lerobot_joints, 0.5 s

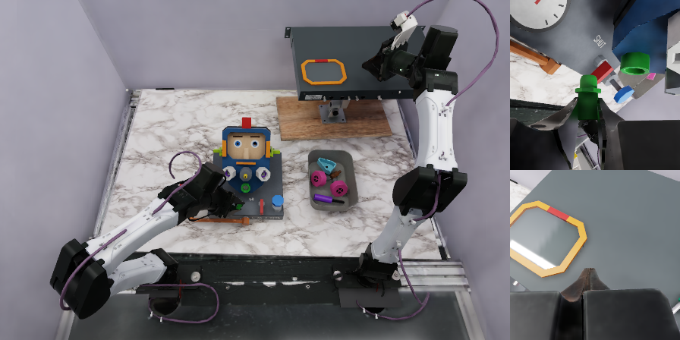R joints -11 109 122 -35 -43 -15, 518 -290 372, 79 55 -28, 57 -82 -2, 0. L joints -40 62 41 -34 5 -96, 191 90 121, 39 -41 -83, 71 -45 55, 19. Camera -164 42 956, 49 -1 -87, -1 -100 1
{"right_j1.pos": -10.6, "right_j2.pos": 109.1, "right_j3.pos": 122.4, "right_j4.pos": -35.4, "right_j5.pos": -43.0, "right_j6.pos": -15.0, "right_grip.pos": 0, "left_j1.pos": -40.0, "left_j2.pos": 62.2, "left_j3.pos": 40.9, "left_j4.pos": -34.3, "left_j5.pos": 4.5, "left_j6.pos": -96.4, "left_grip.pos": 22}

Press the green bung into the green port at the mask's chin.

{"right_j1.pos": -10.6, "right_j2.pos": 109.1, "right_j3.pos": 122.4, "right_j4.pos": -35.4, "right_j5.pos": -43.0, "right_j6.pos": -15.0, "right_grip.pos": 0, "left_j1.pos": -39.9, "left_j2.pos": 60.5, "left_j3.pos": 42.6, "left_j4.pos": -29.2, "left_j5.pos": 4.9, "left_j6.pos": -97.6, "left_grip.pos": 6}
